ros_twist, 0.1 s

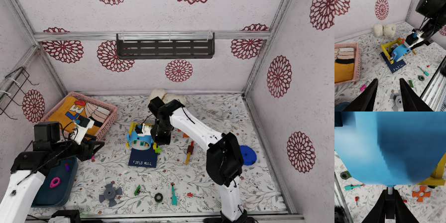R 321 -25 153, 5 22 -97, 100 -9 3, 14. L 260 212 259, 59 -56 -57, -62 -78 12, 45. Camera -136 -55 900, 65 -1 -76, -2 -100 0

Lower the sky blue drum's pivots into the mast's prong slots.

right_twist: {linear: {x: 0.000, y: 0.005, z: 0.003}, angular: {x: 0.00, y: 0.00, z: 0.00}}
right_gripper: {position: 0.000}
left_twist: {linear: {x: 0.000, y: 0.000, z: 0.000}, angular: {x: 0.00, y: 0.00, z: 0.00}}
left_gripper: {position: 0.045}
